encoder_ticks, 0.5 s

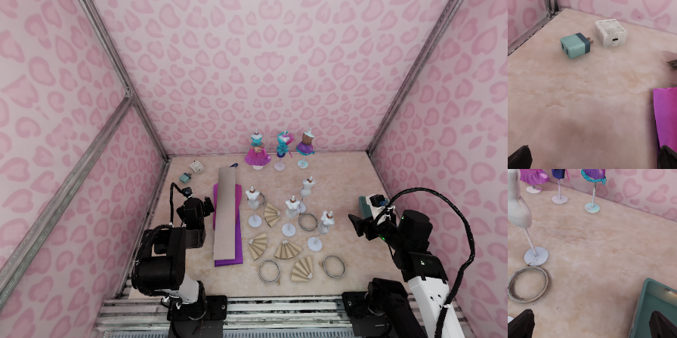R joints -10 31 29 -27 -22 -19, 250 -285 197, 86 22 -46, 31 -94 12, 86. L joints 2 90 24 38 -13 -11, 385 358 74, 85 27 -46, 34 -94 8, 93. Camera -105 90 878, 64 1 -77, -2 -100 -2
1933,2398,2381,1736,1795,1830,86,2076,3072,2322,2484,1900,1918,93

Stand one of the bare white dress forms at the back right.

2346,2369,2632,1365,1971,1981,85,2076,3072,2322,2484,1900,1918,93
